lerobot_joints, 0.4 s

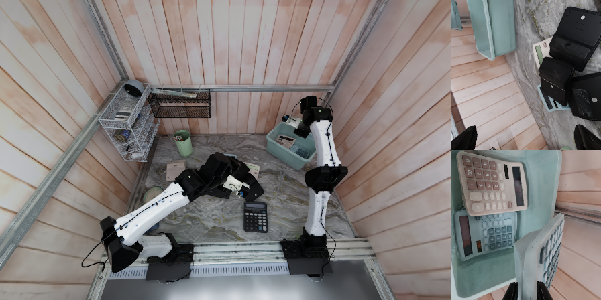R joints -1 129 150 -81 16 -58, 511 -361 269, 48 -28 -83, 65 -53 55, 15. L joints -50 74 74 -39 -5 87, 254 22 283, 57 -53 -63, -44 45 -78, 86. Camera -120 66 893, 63 -2 -78, -3 -100 0
{"right_j1.pos": -0.6, "right_j2.pos": 128.7, "right_j3.pos": 150.4, "right_j4.pos": -81.0, "right_j5.pos": 16.3, "right_j6.pos": -58.2, "right_grip.pos": 17, "left_j1.pos": -50.4, "left_j2.pos": 74.2, "left_j3.pos": 74.0, "left_j4.pos": -39.2, "left_j5.pos": -5.3, "left_j6.pos": 86.7, "left_grip.pos": 99}

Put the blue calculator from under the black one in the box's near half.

{"right_j1.pos": -0.5, "right_j2.pos": 130.3, "right_j3.pos": 151.2, "right_j4.pos": -81.5, "right_j5.pos": 16.7, "right_j6.pos": -57.4, "right_grip.pos": 0, "left_j1.pos": -50.4, "left_j2.pos": 74.2, "left_j3.pos": 74.0, "left_j4.pos": -39.2, "left_j5.pos": -5.3, "left_j6.pos": 86.7, "left_grip.pos": 100}
